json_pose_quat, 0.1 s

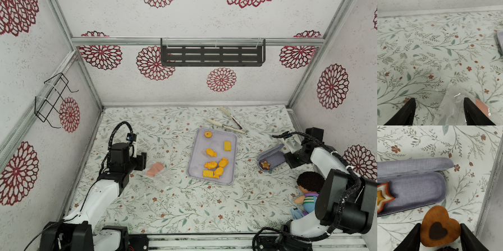R 334 -422 82, 42 -12 -90, 29 -92 26, 50. L 337 271 125, 80 -11 -59, -14 -99 1, 62. Camera -139 59 877, 65 -1 -76, -1 -100 0
{"right": {"position": [0.334, -0.422, 0.082], "rotation": [0.100, 0.959, 0.171, 0.204], "gripper": 0.050}, "left": {"position": [0.337, 0.271, 0.125], "rotation": [0.034, 0.890, -0.060, 0.451], "gripper": 0.062}}

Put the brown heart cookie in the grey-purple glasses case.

{"right": {"position": [0.365, -0.411, 0.055], "rotation": [0.100, 0.960, 0.170, 0.199], "gripper": 0.045}, "left": {"position": [0.337, 0.271, 0.126], "rotation": [0.034, 0.890, -0.060, 0.452], "gripper": 0.061}}
